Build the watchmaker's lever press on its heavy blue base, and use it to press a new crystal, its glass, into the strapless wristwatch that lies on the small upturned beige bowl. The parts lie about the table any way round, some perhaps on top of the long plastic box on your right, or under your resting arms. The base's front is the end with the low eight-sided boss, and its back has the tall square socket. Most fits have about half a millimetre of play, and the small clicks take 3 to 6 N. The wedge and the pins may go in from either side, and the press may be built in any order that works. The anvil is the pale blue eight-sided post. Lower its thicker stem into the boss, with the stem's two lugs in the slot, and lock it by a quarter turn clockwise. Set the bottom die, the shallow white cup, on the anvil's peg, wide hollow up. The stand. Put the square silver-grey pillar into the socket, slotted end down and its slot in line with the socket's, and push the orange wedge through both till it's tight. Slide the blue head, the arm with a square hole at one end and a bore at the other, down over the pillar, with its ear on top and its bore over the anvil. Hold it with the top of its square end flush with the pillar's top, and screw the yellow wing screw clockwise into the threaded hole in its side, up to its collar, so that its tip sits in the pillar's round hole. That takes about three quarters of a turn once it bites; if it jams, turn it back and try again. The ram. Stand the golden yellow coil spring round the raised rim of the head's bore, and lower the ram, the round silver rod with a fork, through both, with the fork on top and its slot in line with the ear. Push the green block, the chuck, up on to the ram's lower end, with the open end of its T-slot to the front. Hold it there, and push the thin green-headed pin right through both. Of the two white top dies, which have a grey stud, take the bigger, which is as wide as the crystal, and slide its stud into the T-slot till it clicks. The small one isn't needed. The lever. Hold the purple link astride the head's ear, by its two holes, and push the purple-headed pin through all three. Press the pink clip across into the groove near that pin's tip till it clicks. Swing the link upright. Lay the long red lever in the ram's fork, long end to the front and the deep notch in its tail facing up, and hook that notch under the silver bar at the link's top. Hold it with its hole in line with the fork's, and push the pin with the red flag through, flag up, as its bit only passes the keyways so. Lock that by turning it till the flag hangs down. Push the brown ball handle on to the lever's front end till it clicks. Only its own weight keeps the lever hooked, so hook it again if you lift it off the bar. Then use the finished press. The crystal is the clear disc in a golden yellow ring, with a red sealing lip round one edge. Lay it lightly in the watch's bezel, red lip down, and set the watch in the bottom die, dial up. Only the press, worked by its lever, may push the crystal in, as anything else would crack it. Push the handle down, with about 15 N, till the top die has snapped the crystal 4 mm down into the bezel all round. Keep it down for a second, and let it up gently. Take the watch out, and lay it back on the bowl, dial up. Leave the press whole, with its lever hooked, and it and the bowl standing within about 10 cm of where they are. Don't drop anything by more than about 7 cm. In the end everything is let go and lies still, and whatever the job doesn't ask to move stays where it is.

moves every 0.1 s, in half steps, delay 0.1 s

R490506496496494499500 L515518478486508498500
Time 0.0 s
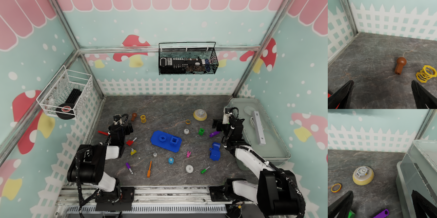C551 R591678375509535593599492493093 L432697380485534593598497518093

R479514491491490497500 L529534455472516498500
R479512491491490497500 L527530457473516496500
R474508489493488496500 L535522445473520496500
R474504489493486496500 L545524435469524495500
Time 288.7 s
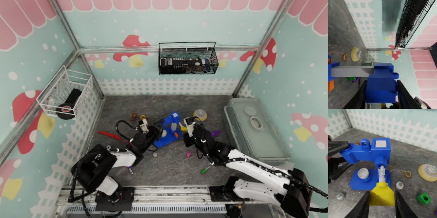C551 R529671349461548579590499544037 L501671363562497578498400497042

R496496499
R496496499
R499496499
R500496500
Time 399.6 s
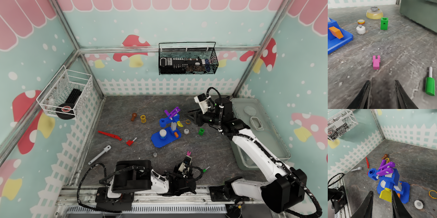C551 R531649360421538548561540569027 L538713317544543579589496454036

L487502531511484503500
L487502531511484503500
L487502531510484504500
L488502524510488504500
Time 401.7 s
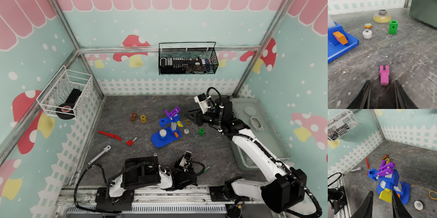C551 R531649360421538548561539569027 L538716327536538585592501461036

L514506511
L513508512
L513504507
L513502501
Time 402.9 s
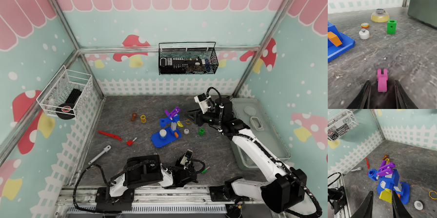C551 R531649360421538548561539569027 L540717330538539584591500459036

L500500500500498500470
L499500501500498500470
L499500501500498500485
L497502500499498501494
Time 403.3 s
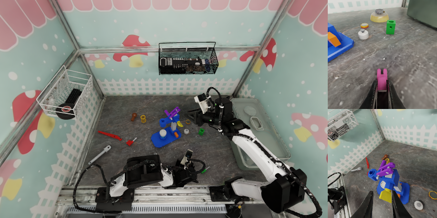C551 R531649360421538548561539569027 L541717330539539584591499458013

L497502500499498501494
L497502500499498501494
hold
hold
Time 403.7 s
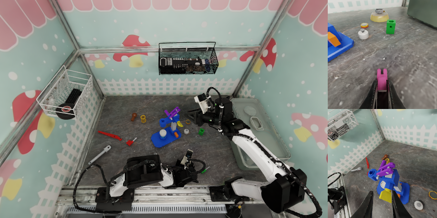C551 R531649360421538548561539569027 L541717330538539584591500458013

L496502499
L496502499
L496500499
L496502502
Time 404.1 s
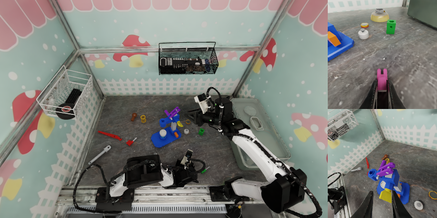C551 R531649360421538548561539569027 L541717330538539584591499459013

L496502502
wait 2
L496486499500502506490
L496472499499502507490
L497458497502510516490
L503446497503516520490
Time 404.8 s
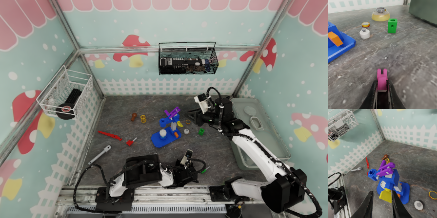C551 R531649360421538548561539569027 L540717330537540584591501459013

L504434498508526527490
L501430501509532534490
L494426506511536538490
L486424506511538544490
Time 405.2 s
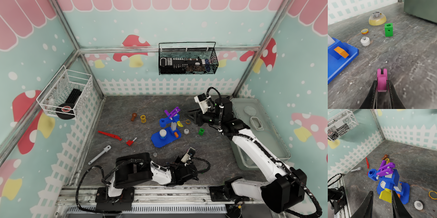C551 R531649360421538548561539569027 L539710329538544582587514452013

L478424506511540546490
L475424506511542546490
L472420509510542545490
L471418511510542545490
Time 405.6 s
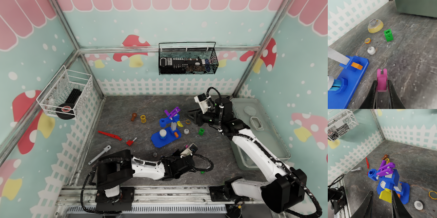C551 R531649360421538548561539569027 L534697332541549577571535440013

L472410512509542542490
L476402513511542538490
L478406512511538532490
L479414510511536529490
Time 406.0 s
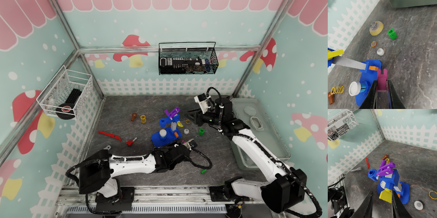C551 R531649360421538548561539569027 L528685335542555572552551431013

L479422510509536528490
L479426510508534527490
L478424512509534525490
L476420510509536525490
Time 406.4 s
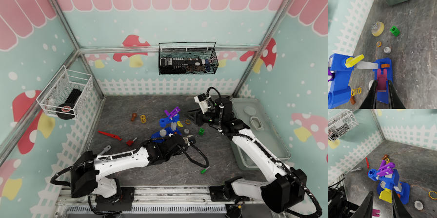C551 R531649360421538548561539569027 L523676338541560569533560427013

L476420510511538527490
L473420511512538528490
L472422512512542531490
L468422513513544532490
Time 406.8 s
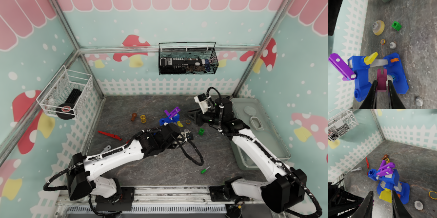C551 R531649360421538548561539569027 L518668341540564565516565426013

L465424516513544532490
L468428516515544534490
L472438515514544535490
L476448516514544535490
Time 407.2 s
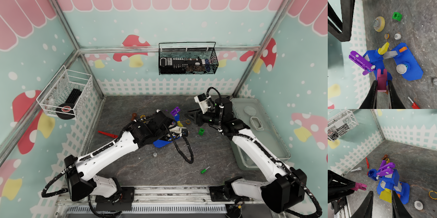C551 R531649360421538548561539569027 L510656346538568563489570430013

L481464517512542536490
L483474517511542538490
L488478519512542536490
L492478520514542535490
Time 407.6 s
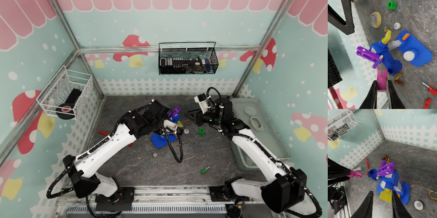C551 R531649360421538548561539569027 L504651350534572560464569437013

L498484520514540535490
L505488521515540534490
L510496521513538532490
L513500521515534531490
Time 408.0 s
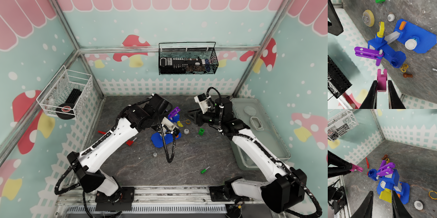C551 R531649360421538548561539569027 L502650353529576558442562448013

L519500521513528521490
L523498519513522515490
L527500518510514504490
L532498519510508498490
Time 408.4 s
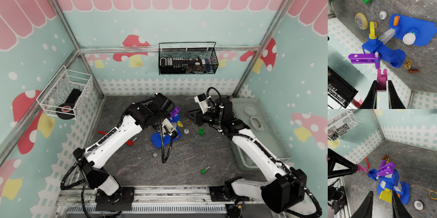C551 R531649360421538548561539569027 L502653355525578557428554457013

L532498519508504491490
L532496516510504490490
L530500512507506490490
L529506511504506493490
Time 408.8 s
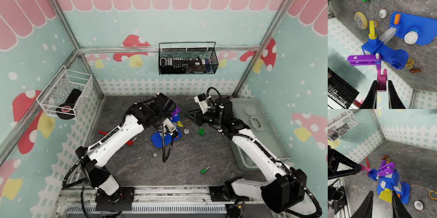C551 R531649360421538548561539569027 L503654356525578558427554458013

L530506509504506493490
L530510509503506494490
L528512508503506494490
L527508506503506494490
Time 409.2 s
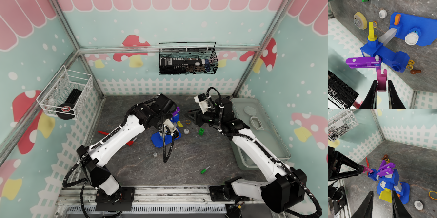C551 R531649360421538548561539569027 L504656357524578558427554458013

L526502505504504493490
L524496507504504493490
L524496507504504493490
L523496508504504493490
